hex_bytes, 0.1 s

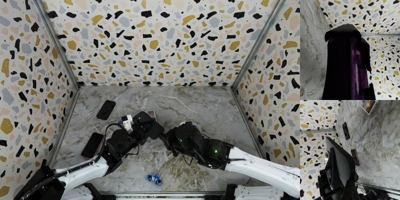R 58 637 346, -61 53 59, 37 84 -38, 0. L 14 648 415, 70 3 71, 2 -100 2, 9. Camera 889, 1 76 65, 100 -1 0

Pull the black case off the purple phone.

8038027F7800800800FFF7FF8057FE800800800FFF
